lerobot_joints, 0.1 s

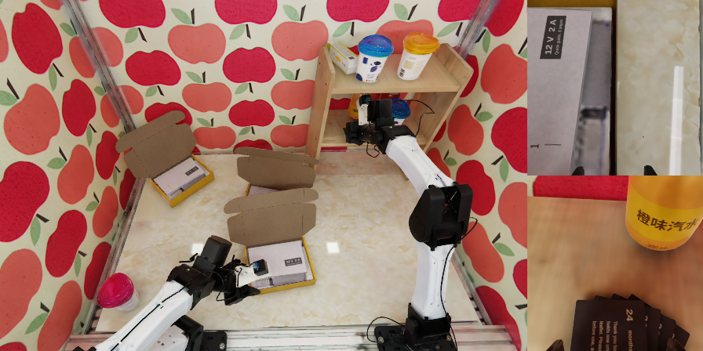R joints 7 123 118 -31 3 2, 606 -240 241, 80 3 -60, 5 -100 2, 63. L joints -29 49 23 -32 32 43, 136 125 91, 11 -68 -72, -99 -15 -1, 33. Camera -132 100 888, 64 -1 -77, -3 -100 -1
{"right_j1.pos": 6.8, "right_j2.pos": 123.1, "right_j3.pos": 117.8, "right_j4.pos": -31.2, "right_j5.pos": 3.4, "right_j6.pos": 1.9, "right_grip.pos": 68, "left_j1.pos": -28.8, "left_j2.pos": 49.3, "left_j3.pos": 23.1, "left_j4.pos": -32.5, "left_j5.pos": 32.4, "left_j6.pos": 43.1, "left_grip.pos": 36}

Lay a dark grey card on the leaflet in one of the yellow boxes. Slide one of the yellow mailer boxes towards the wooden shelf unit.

{"right_j1.pos": 7.3, "right_j2.pos": 124.4, "right_j3.pos": 118.8, "right_j4.pos": -30.9, "right_j5.pos": 4.1, "right_j6.pos": 2.4, "right_grip.pos": 68, "left_j1.pos": -31.3, "left_j2.pos": 52.8, "left_j3.pos": 20.5, "left_j4.pos": -25.1, "left_j5.pos": 31.1, "left_j6.pos": 40.6, "left_grip.pos": 35}
